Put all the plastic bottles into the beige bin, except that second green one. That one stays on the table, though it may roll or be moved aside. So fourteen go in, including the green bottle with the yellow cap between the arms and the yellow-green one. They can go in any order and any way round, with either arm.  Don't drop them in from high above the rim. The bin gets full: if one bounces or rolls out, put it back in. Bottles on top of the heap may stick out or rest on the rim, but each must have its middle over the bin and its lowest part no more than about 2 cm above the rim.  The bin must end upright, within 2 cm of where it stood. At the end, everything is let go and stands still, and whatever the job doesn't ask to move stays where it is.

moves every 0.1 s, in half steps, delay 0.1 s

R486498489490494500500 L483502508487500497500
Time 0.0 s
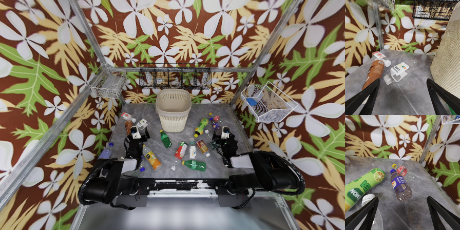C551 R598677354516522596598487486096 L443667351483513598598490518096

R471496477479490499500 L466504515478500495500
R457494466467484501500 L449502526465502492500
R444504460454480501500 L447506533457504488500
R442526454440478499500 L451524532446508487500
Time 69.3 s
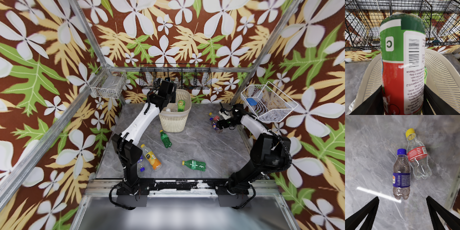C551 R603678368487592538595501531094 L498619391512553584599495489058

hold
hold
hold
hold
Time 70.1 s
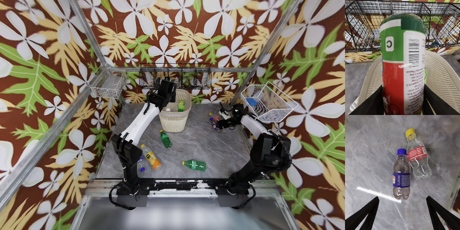C551 R603678368487592538595501531094 L498617391512552584599495489058

L503512500
L502514499
L500514500
R495522504 L500510500497500500520
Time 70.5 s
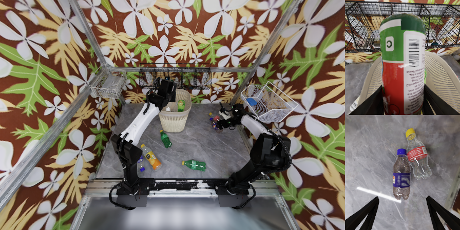C551 R603678368487592538595501531094 L498617391512552585599495489058

R491546508500504500500 L501508502497500500520
R488574510 L503508500497502500518
R487596513 L501506502
R488600517496504501493 L500492490
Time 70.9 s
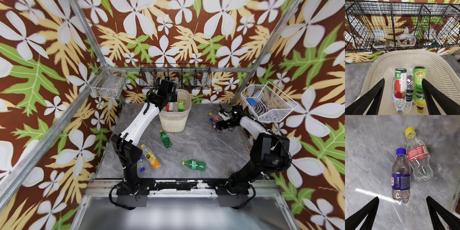C551 R603682369487591540595500530094 L498617391512552584599495489077

R488600517494502499493 L498478481496500498500
R490578516497502500483 L491470461491496495500
R491560515499502498487 L487468443485492491500
R493542508499502498460 L482486430477488490500
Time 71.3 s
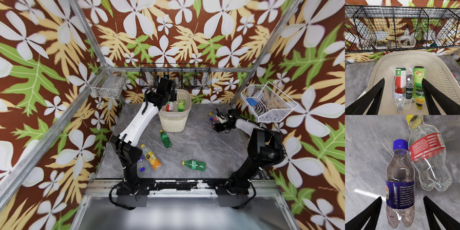C551 R602694371487591539595501530079 L497613389512553584599494490077

R491534502496502498460 L479496417472484491500
R492532496493502498460 L478496410472482491500
R491532492492502499460 L472494405474480490500
R491520489492502499460 L469490401475478492500
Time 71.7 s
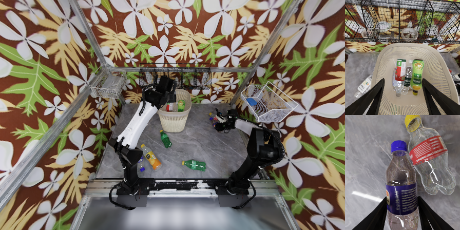C551 R602694373487590542595500530057 L495612380508562578599490497077

R493506488492502499460 L466490401478476492500
R487480487492502499490 L468494403479474494509
R483454485493504501490 L466502404478474495509
R474430487494504499490 L466510407478474495510
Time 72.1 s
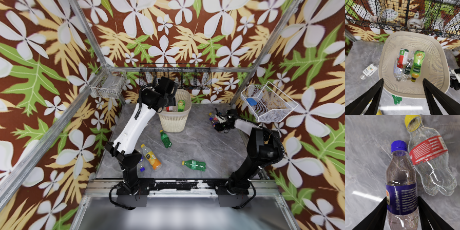C551 R601694373487591540595500530057 L492611368503570572599488507083

R472408494 L464514411479474496505
R468398498503504500490 L464522411481476495507
R466402496503506500490 L464532411479478496505
R462412492498506501490 L466540417479478496500
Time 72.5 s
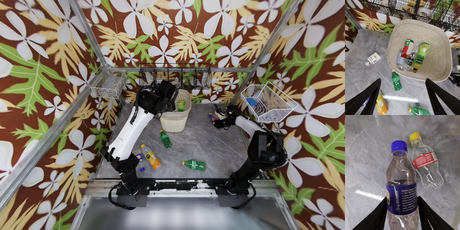C551 R597682373487590541595500530057 L489612356499576565597486518094

R461414490498508501490 L470542421482478497500
R461414490498508501490 L471548426485480497500
R461412487500508500490 L472550427486480499500
R461410490501508502490 L473548432489480496500
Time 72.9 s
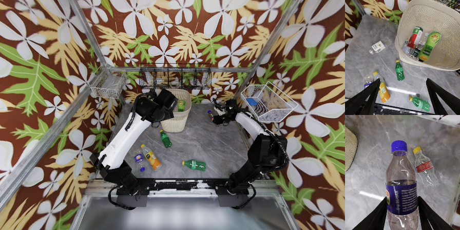C551 R590670374486589543596501529057 L485619345495582558596487527095

R461410490501508502490 L474546436492480496500
R460412492501508502490 L474550439490480498500
R458414490501508502490 L476550442493482498500
R458418490501510502490 L477552446493482498500
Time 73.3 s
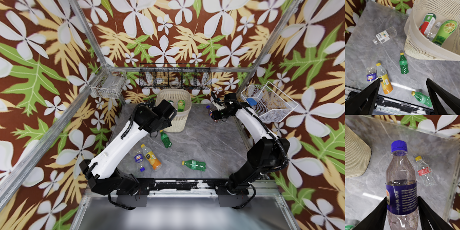C551 R583656375486588546596501528057 L482626335492585552593488534095

R458424490501510502490 L477554446494482499500
R460430492501510502490 L477556449494480499500
R459436494500510503490 L475558450493480501500
R458442498500510503490 L477560452494480502500
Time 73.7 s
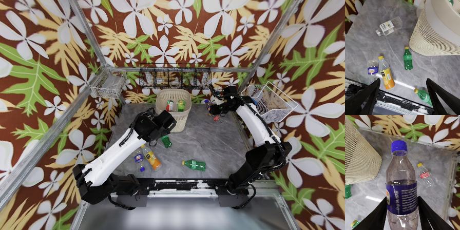C551 R576641375484585551596502526057 L480635326489587548591489540095

R456446500500510503490 L475562453494480502500
R452450498500510503490 L475564453494482502500
R450448499503510503490 L473564455494480502500
R450450499505510503490 L475564456494480502500
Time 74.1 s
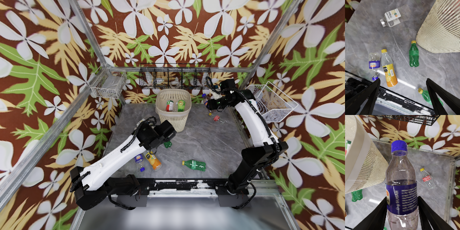C551 R567629376482582555597504525057 L477645320486589544588492546095

R449452500509510505490 L475566456495480504500
R446454500512510506490 L475566456495480504500
R444452504516510507490 L475568456494482505500
R439452508519512508490 L473566457494480505500
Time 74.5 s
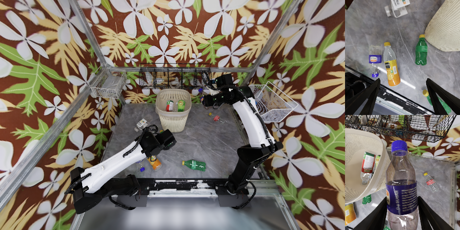C551 R557619375480577561597506524057 L475655314483590540585493553095

R436454513522512511490 L472568459494480505500
R431454520526514513490 L473570460494480505500
R429454524529514513490 L473572460491478505500
R426456529530514514490 L476568468491478505500
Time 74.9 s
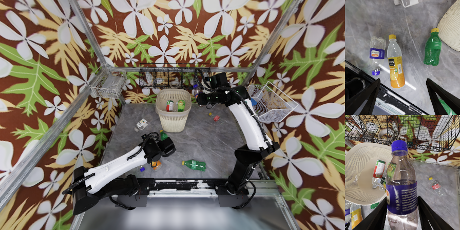C551 R546613374477570568597509524057 L473665309478591536581496559095

R421458533530514514490 L477564472490478503500
R419470537528516516490 L482546478490484503500
R416478540527516514490 L485530481491488505500
R419490540524516514490 L486518483491492505500
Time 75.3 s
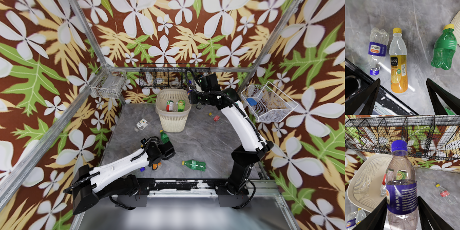C551 R533609375475560576597512523057 L471672307476591533576496565095

R420502541520516512490 L485516481491494508500
R423516542517516512490 L482514481491496508500
R423524539514516511490 L481514480491496508500
R431526535512516511490 L481512482492496509500
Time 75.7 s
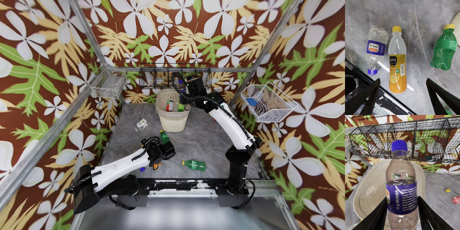C551 R520611379475554580597514521057 L472673307476591533575496566095

R443526531510514510490 L483508485493498508500
R453524528509514508490 L487504490495498507500
R471506521509512508490 L492502493
R475504517508510507490 L495500497
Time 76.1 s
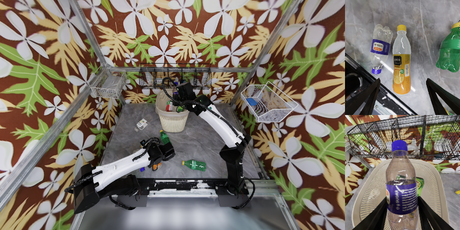C551 R511617382476553582597516518057 L470675305473592530574500567095

R477508516507510505490
R476510515507508505490
R476508515507508505490
R477506513505508506490
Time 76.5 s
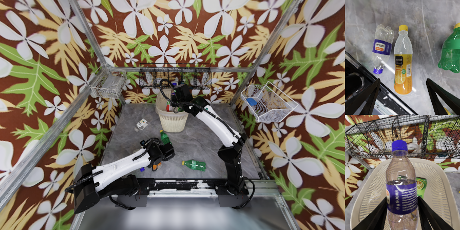C551 R509619382477552582597517517057 L469675305472592529574501568095

R480510514504508505490
R479512512505506503490
R480508511505506503490
R483502511505506503490
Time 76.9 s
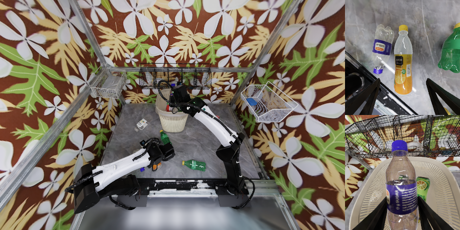C551 R506621383477552582597518516057 L469675305472592529574501568095

R488506510504506502490
R490504510504506502490
R493500508504506502490
R492498506504506502490
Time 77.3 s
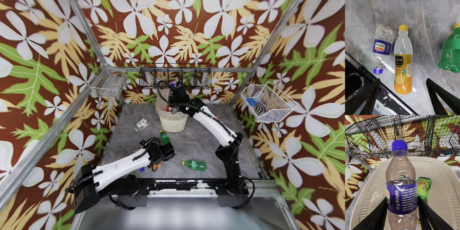C551 R506622383477552582597518516057 L469675305472592529574501568095

R492498506504506502490
R494498505504504502490
R497500505
R500498503
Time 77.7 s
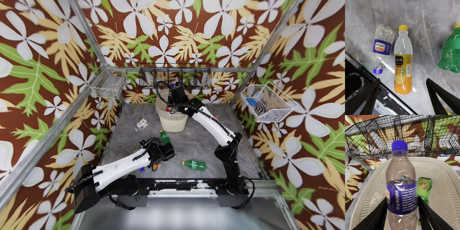C551 R505622384478551583597519514057 L469675305472592529574501568095

R500500503
hold
R500506500
R500506500
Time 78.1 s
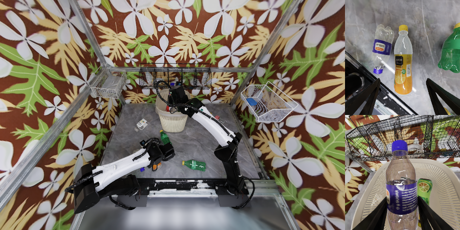C551 R505621384478549584597519514057 L469675305472592529574501568095

R500506500
R500506500
R500506500
R500504500
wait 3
R500500500499500498520 L500524503
R500500500499500498520 L499548506502502499500
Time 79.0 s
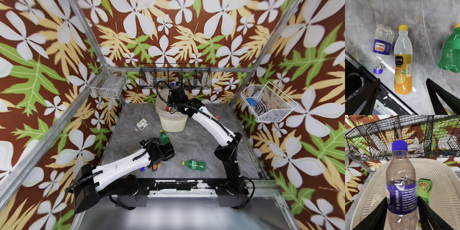C551 R505622384478550584597519514057 L469675305472592529574501568095

R502496499500500500518 L496574508
R502490496 L497584515
R508476491 L502578522503502495495
R516464485504498502500 L506570526505504493495
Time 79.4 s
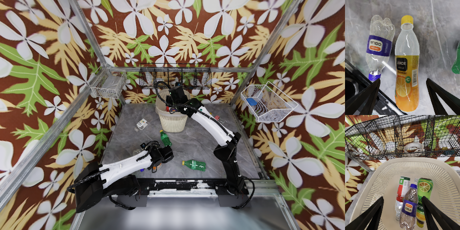C551 R504623385479550584597519514075 L467686304470591527574504568094

R532456479508494501500 L510552525507504492485
R547448475514490501500 L510540522505504493488
R563434472521484504500 L511522517506504495460
R566414480530482509500 L509512511505504496460
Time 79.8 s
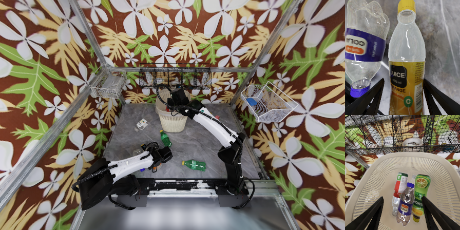C551 R507625381478553582598515516075 L466694306472592528574502567071

R571414489532480510500 L505506506503502497460
R565424494530480509500 L504504505502502499460
R559436496524478504500 L504490505502502499460
R556446496521478501500 L505476503502502499460
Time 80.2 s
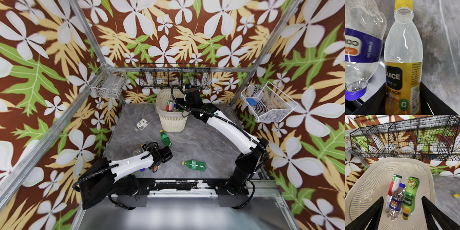C551 R520619379472545585596514524075 L467695307472592528574502567054

R557452497515480496506 L507452505503504497490
R562458496509482492506 L508428507503506497490
R561462499502484490508 L509410511505508496490
R564474497494486487505 L502404509504510499490
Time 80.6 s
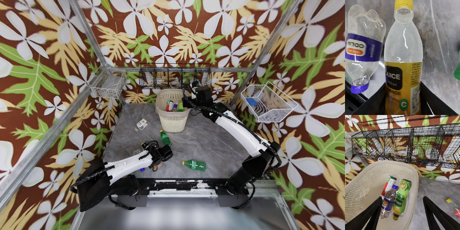C551 R530617382469543585595511529081 L469689308475592531575498566054

R564480497490486485507 L498406507501514502490
R563480498487488484505 L495406507500514503490
R561494499485488481508 L496406511501516504490
R558512502481488480505 L494406512503516503490
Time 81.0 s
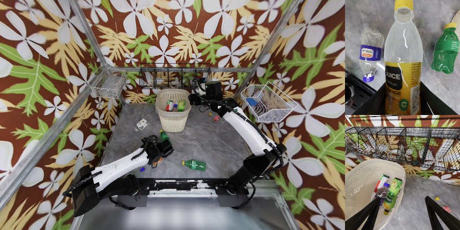C551 R541613384470548582595506531090 L471675311479592534578495562054

R558528502478486479500 L494406512503516503490
R557534500479486481500 L494406515504516502490
R558532499482486484500 L495406517504516502490
R556528496485486484500 L497408518504516502490
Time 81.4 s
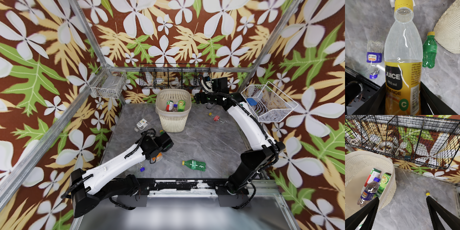C551 R551617386473558577595500533094 L473661314483591538582492556054

R554524497487484487500 L498410520504516502490
R553524498487484487500 L500412523504518502490
R550528498488486489500 L503416526504518502490
R547530498488486489500 L504416527506518501490
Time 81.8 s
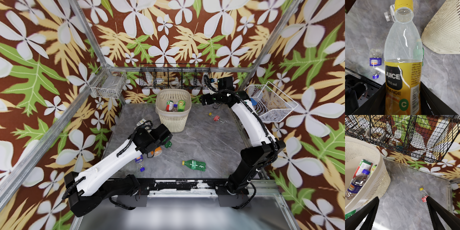C551 R561622388476566571593496536094 L473647318487590542586489550054

R544534498488486489500 L506418529507520499490
R544540498488486489500 L508420532509520498490
R544544498488488489500 L511422535512520498490
R544548498487488490500 L514422540513522497490
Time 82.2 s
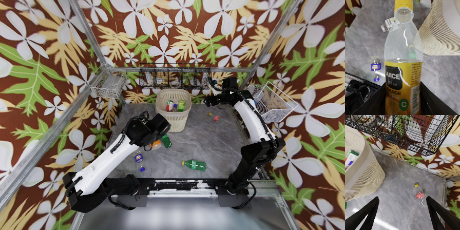C551 R570628389478571567592492538094 L474634323491588547589486543054

R543554496487488490500 L518424545515522496490
R543560496485488491500 L519424549513522494490
R542562494485488491500 L523428554513522494490
R539558497487488490500 L524430558513524494490
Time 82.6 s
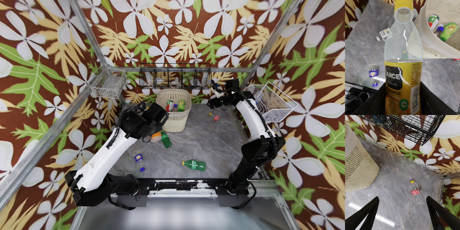C551 R578635390481575563591489541094 L476622331496584554592482535054

R537558498488488492500 L526434561515524496490
R537558498488488492500 L528436563516524495490
R538558500489490493500 L532436564519524495490
R540556501491490495500 L531438567521526494490
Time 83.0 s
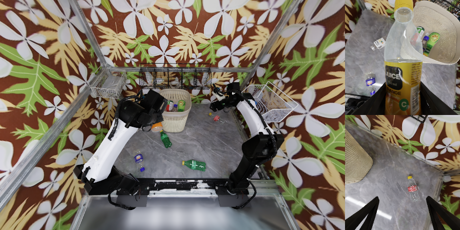C551 R585644390484580557589487544094 L479613340502581559594479526054

R537556501491490495500 L535438575525526493490
R537556504492488493500 L536438579528526493490
R535556502493488495500 L542440584531526493490
R535556502493488495500 L545442587533526494490
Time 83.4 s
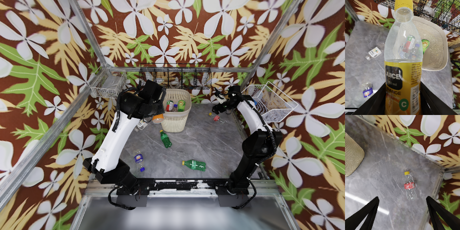C551 R591652390486584553587485546094 L482607350508576564596477515054

R535556502492488496500 L546450592535524495490
R537556504493488498500 L546454594534524498490
R534558504493488498500 L548464597534522501490
R534560501493488498500 L549470599532522502490
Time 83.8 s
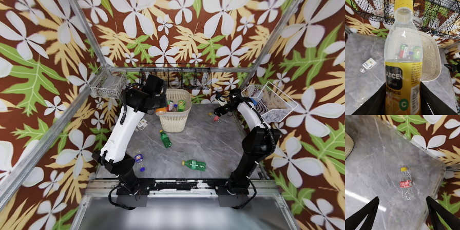C551 R598661391488586549585484549094 L487606362513570570597477504054

R530556502493488498500 L546482589528518506490
R524550501494488499500 L542484577525516505490
R518542501494490499500 L536482563524512504490
R509528498496490501500 L524472545523508500490
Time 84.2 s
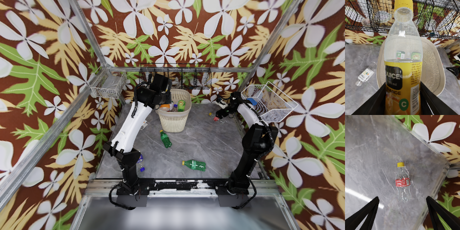C551 R604669392490588546583483552094 L493610373515568572599483496054

R503524497495492504500 L520472538522506498490
R503522497495492504500 L518474535519504498490
R505522496495492504500 L518484535516504500490
R505520496495492504500 L516492533513504500490
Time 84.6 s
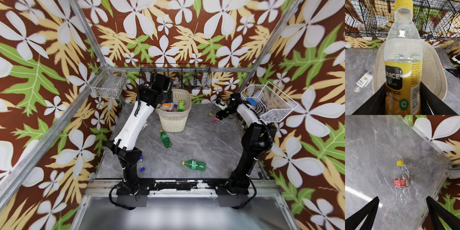C551 R605673392490589544582483555094 L495610377516565574599485492054

R503516497495494504500 L516492533513504500490
R502514499495494504500 L515488531513502500490
R502514499495494504500 L517490530513502500490
R503508500498494504500 L517492530511502501490
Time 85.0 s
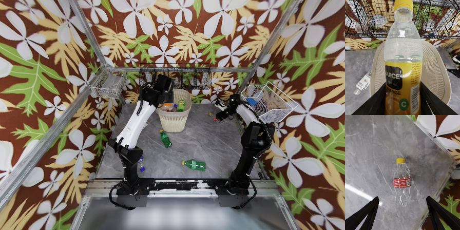C551 R606677392490591541581484557094 L496613379515566574599488491054

R503500500500494503500 L513484526514502499490
R503494500501496504500 L509476521516502497490
R500494500501496504500 L508470519515500496490
R500494500501496504500 L505466516515500496490
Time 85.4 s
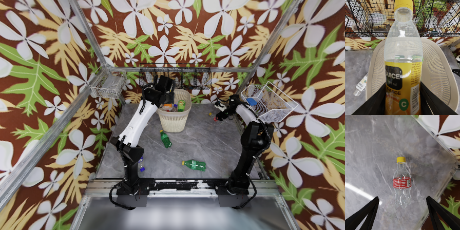C551 R606678392490591540580484558094 L496616381514567573599490491054

R500494500 L506464513516500495490
R500494500501498504500 L506468513513500494490
R500494500 L504472512512500496490
R497496500 L503478507509500495490
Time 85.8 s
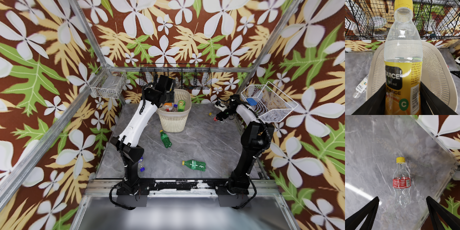C551 R606678393489591541580484558094 L497614382514565575599489491054

R496498498 L502482506506500498490
R497500497 L501488502
R499504496 L500492500
R499502496 L500506500
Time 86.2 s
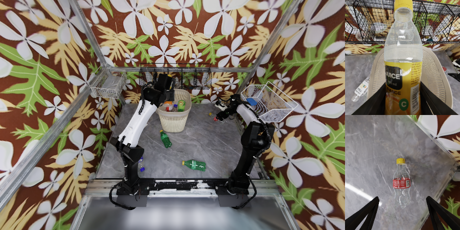C551 R606677393487590541580485558094 L497610383515561578599488490054

L502508499
L502508499
L502508499
L502508499
L502508499
L502506499
hold
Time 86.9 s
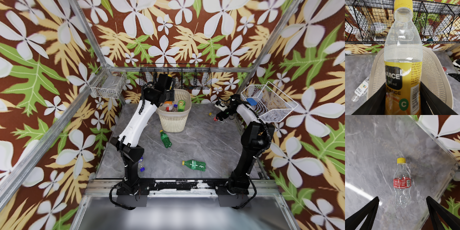C551 R606677393487590541580485558094 L497611383515561577599488490054

hold
hold
hold
hold
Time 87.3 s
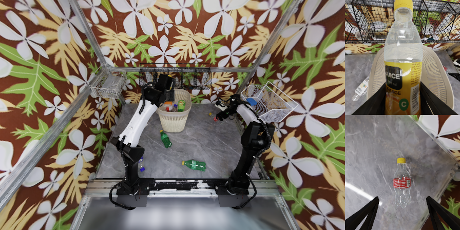C551 R606677393487590541580485558094 L497611383515562577599489490054

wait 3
R498520507498496501500 L500498500502500499520
R493536513498494501500 L500496500502500499520
R494558521498492501500 L500494500502500499518
R492570525501492502500 L500494500
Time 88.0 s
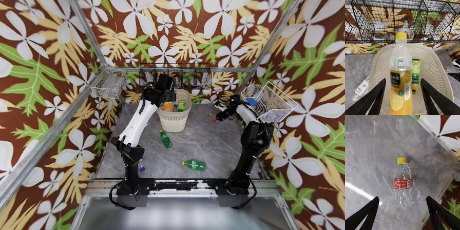C551 R606680393487591540580486559094 L497611383515562577599489490073

R490572526503492500500 L492484493503502497500
R490570526503494500500 L486476486506506498500
R493558529506494501494 L468478477513512497500
R493552526506496501494 L452480467521518494500
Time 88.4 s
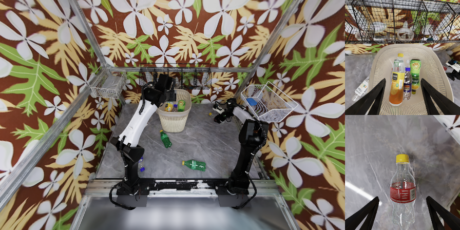C551 R606691395487592538579487560093 L497612382515562577599489489073

R494540521506496501484 L440474464530522489500
R491532518506496501487 L441456475538526487500
R490520513504496502460 L452456485538530487500
R490512510504496502460 L460468492534532491500
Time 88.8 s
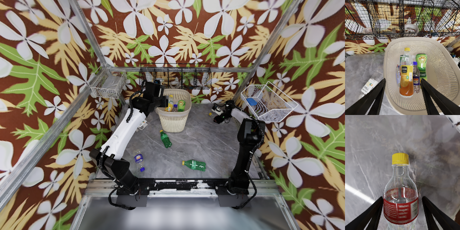C551 R607697397487591539579486560069 L485615376520557579598489483073

R491508508501496502460 L458478493523532497500
R489508506501496502460 L457480491514530501500
R488494502501496502460 L454476488505530506506
R487480500501496502460 L453480484496528511506
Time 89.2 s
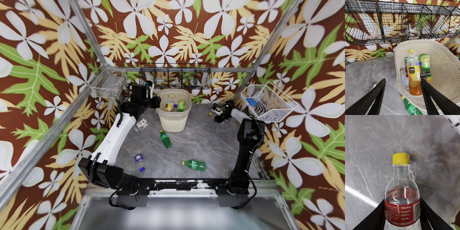C551 R607697398487591540579485560056 L475614376528552581596490474074

R485454497503498503490 L451482481487526516508
R481430492503500503490 L452494485480524519505
R476404489504504505490 L453530484472522520507
R470376491509506505490 L452554479467520519505
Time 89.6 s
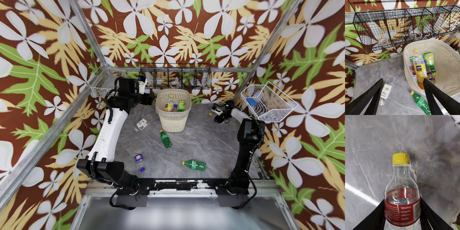C551 R606696396486592537579487560056 L465608377529555579594497467084

R468358495515508506490 L455568472469520515507
R468356495516510507490 L459564474474518513505
R465364492515512509490 L465564476479518512500
R464374488513514510490 L471564483483516511500
